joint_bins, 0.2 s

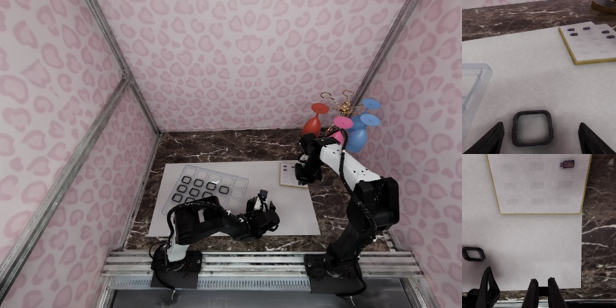R joints 12 101 82 -72 -5 20, 308 -221 120, -4 9 -100, -14 -99 -8, 12. L joints -71 113 47 25 -48 -33, 251 -51 39, 85 -23 -47, -26 -97 1, 76. Camera -117 36 887, 60 6 -79, 4 -100 -5

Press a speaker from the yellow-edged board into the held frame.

128 128 128 128 128 128 0 128 133 129 127 127 129 206
